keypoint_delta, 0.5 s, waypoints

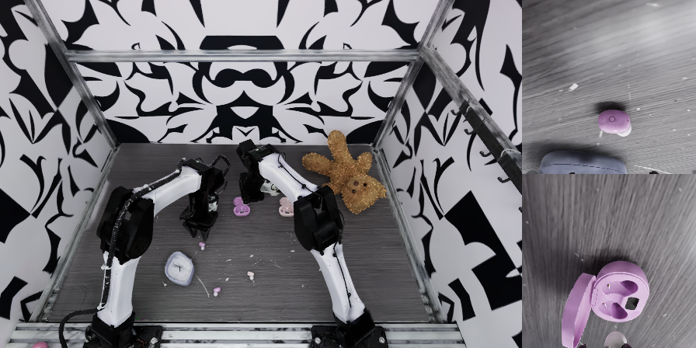R -47 816 533, -27 96 3, 20 9 -98, 19. L -192 833 404, -8 94 -34, 95 -3 -31, 38. Camera 891, 1 78 62, 100 -1 0

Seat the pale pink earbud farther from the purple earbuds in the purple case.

R501503498501502492499500500 L500503501496500501505500498
